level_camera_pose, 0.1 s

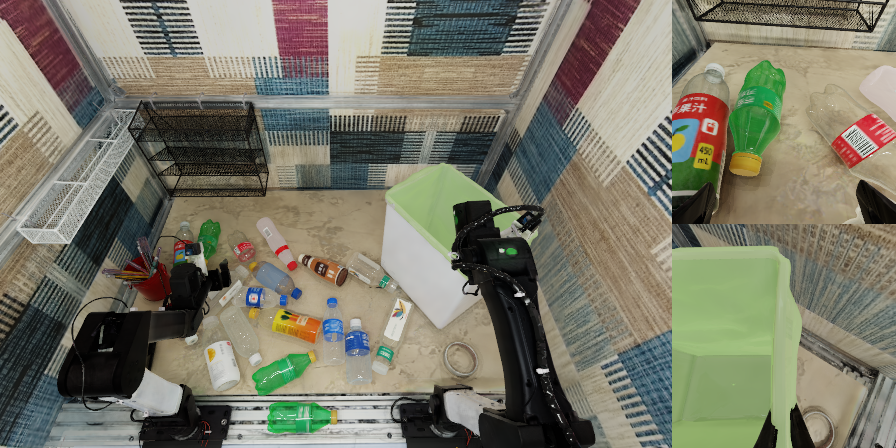R 346 602 363, 61 69 39, 55 -2 -84, 8. L -374 839 495, -9 44 89, 99 -2 11, 93. Camera 914, 0 79 61, 100 0 0
R586650341561569539555498416008 L407710374491544589599498511093

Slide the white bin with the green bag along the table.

R589650341567565534547498412048
